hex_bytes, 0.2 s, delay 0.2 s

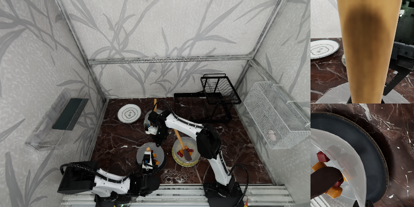R -16 813 373, -23 94 -26, 58 34 74, 6. L -61 753 298, 9 6 99, 100 -1 -9, 17. Camera 904, -3 75 66, 100 4 0

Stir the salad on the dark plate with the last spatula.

800800800800800800FB78107FD7FE7FF80874FFFF
